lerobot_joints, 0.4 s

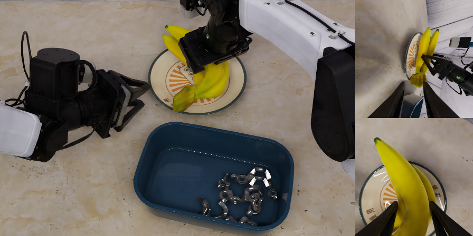R joints 29 145 132 -55 -2 -1, 508 -22 52, 34 20 -92, 50 -87 0, 60. L joints -17 105 42 33 28 -76, 402 98 70, 59 -67 -45, 30 -33 89, 33. Camera -105 0 696, 59 4 -81, 2 -100 -3
{"right_j1.pos": 29.4, "right_j2.pos": 144.9, "right_j3.pos": 132.3, "right_j4.pos": -55.3, "right_j5.pos": -1.7, "right_j6.pos": -1.5, "right_grip.pos": 69, "left_j1.pos": -16.8, "left_j2.pos": 105.2, "left_j3.pos": 42.2, "left_j4.pos": 33.1, "left_j5.pos": 28.0, "left_j6.pos": -76.1, "left_grip.pos": 37}

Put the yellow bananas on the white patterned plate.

{"right_j1.pos": 29.2, "right_j2.pos": 138.1, "right_j3.pos": 133.2, "right_j4.pos": -63.3, "right_j5.pos": -1.8, "right_j6.pos": -1.4, "right_grip.pos": 73, "left_j1.pos": -16.8, "left_j2.pos": 105.2, "left_j3.pos": 42.2, "left_j4.pos": 33.1, "left_j5.pos": 28.0, "left_j6.pos": -76.1, "left_grip.pos": 39}
